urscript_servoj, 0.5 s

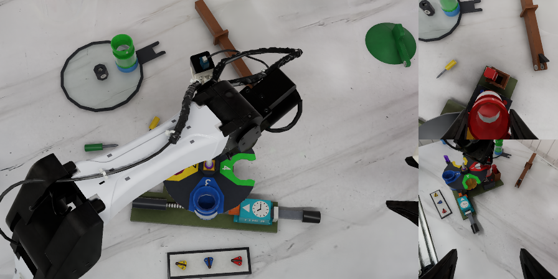R joints -35 66 61 -89 -51 -94, 198 -279 222, 42 67 -62, 85 -52 1, 72. L joints -52 121 106 -62 -32 -70, 354 -1 125, 53 17 -83, 35 -94 3, 44. Camera -10 16 853, 41 -1 -91, -1 -100 1
servoj([-0.6117, 1.1448, 1.0727, -1.5453, -0.8937, -1.6457]) # right
rq_move(57) # right
servoj([-0.9072, 2.1150, 1.8416, -1.0741, -0.5520, -1.2169]) # left
rq_move(133) # left

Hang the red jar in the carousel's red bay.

rq_move(55) # right
servoj([-0.9110, 2.0999, 1.8232, -1.0559, -0.5687, -1.2274]) # left
rq_move(255) # left
